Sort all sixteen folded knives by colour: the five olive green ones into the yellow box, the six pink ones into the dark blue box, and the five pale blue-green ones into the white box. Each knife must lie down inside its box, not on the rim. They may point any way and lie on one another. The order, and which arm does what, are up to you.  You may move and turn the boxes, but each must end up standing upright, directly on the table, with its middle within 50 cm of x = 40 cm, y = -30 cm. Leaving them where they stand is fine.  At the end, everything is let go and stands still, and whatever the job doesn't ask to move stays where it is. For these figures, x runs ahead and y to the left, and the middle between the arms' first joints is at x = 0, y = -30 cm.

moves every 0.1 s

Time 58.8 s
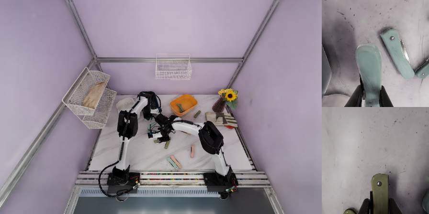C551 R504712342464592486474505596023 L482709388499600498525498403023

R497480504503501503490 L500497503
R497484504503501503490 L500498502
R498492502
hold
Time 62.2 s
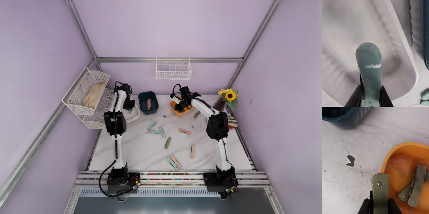C551 R540696411464587534567499574023 L444699403500599511600500502023

R538497568502533504490 L490538513506487500490
R531504550500526503490 L493545511504493501490
R525511532499520501490 L494552509502496501490
R514509513500512501490 L494540509502497501490
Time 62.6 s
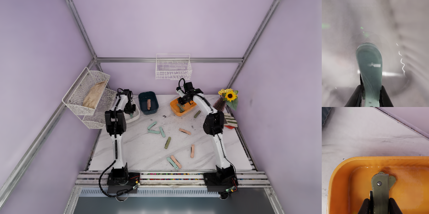C551 R550698427471585544584500555023 L444713403500600510600499508023

R507501506504507501490 L493533508502497501490
R502523503502503501490 L494523506
R501539503500502500490 L494516504
R499524508503502500490 L494509503501498501518
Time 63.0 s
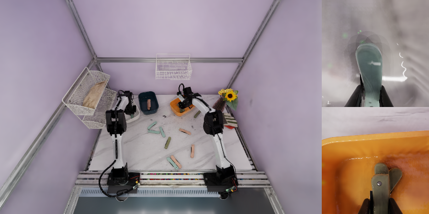C551 R552711425474588539586502552023 L444717404500599512600499509023

R498512511505501501490 L494506502501498501518
R499506510504501501490 L494493502502498501516
R499505506 L493480503504498502500
R500499505503501500521 L494462502503498501500
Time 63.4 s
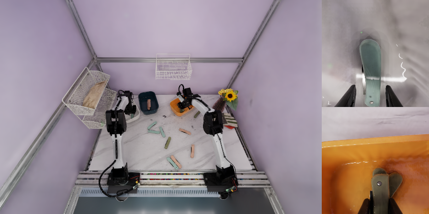C551 R552713427474587542586501551023 L444716405500599512600499509039

R500493505503501500521 L494445502503498501500
R504472504506504501518 L503429495505497501500
R507450503508507502500 L512426483504497501500
R523434496508520502500 L533446464502495501500
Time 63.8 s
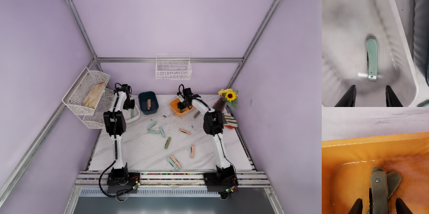C551 R553711426475587543588501548042 L445697405499598518599499512039

R536418490508531502500 L551461456503494502500
R549425484507542502500 L564481451503493502500
R555441483506548502500 L566493457506491502500
R562469480503552501500 L560499464508489502500
